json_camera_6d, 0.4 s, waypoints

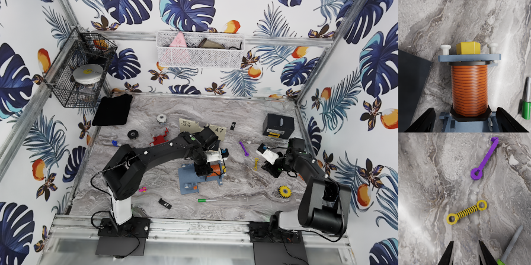R 309 154 966, -36 18 92, 65 -65 39, 27. L 35 151 922, 32 49 81, 15 82 -56, 71. Camera 936, 2 -56 -83
{"right": {"position": [0.309, 0.154, 0.966], "rotation": [-0.665, -0.738, -0.114, 0.654, -0.650, 0.386], "gripper": 0.027}, "left": {"position": [0.035, 0.151, 0.922], "rotation": [0.936, -0.298, -0.187, 0.149, 0.817, -0.557], "gripper": 0.071}}

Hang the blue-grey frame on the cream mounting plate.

{"right": {"position": [0.357, 0.153, 0.961], "rotation": [-0.428, -0.837, 0.340, 0.881, -0.304, 0.362], "gripper": 0.027}, "left": {"position": [0.035, 0.150, 0.920], "rotation": [0.936, -0.294, -0.193, 0.143, 0.820, -0.554], "gripper": 0.071}}
